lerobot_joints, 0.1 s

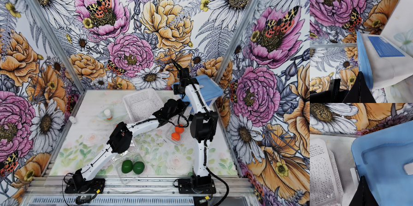R joints 7 126 125 -54 1 1, 553 -240 196, 58 5 -82, 8 -100 0, 0. L joints -53 152 133 12 0 90, 447 -292 188, 60 -79 -12, -7 10 -99, 0. Camera -123 -68 867, 64 -1 -76, 0 -100 1
{"right_j1.pos": 7.0, "right_j2.pos": 125.6, "right_j3.pos": 124.5, "right_j4.pos": -54.1, "right_j5.pos": 0.8, "right_j6.pos": 1.1, "right_grip.pos": 0, "left_j1.pos": -52.6, "left_j2.pos": 152.5, "left_j3.pos": 133.3, "left_j4.pos": 12.1, "left_j5.pos": 0.4, "left_j6.pos": 89.7, "left_grip.pos": 0}

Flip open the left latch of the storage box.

{"right_j1.pos": 7.1, "right_j2.pos": 125.3, "right_j3.pos": 123.3, "right_j4.pos": -52.2, "right_j5.pos": 0.8, "right_j6.pos": 1.3, "right_grip.pos": 0, "left_j1.pos": -52.6, "left_j2.pos": 153.1, "left_j3.pos": 133.3, "left_j4.pos": 11.0, "left_j5.pos": 0.5, "left_j6.pos": 89.3, "left_grip.pos": 0}
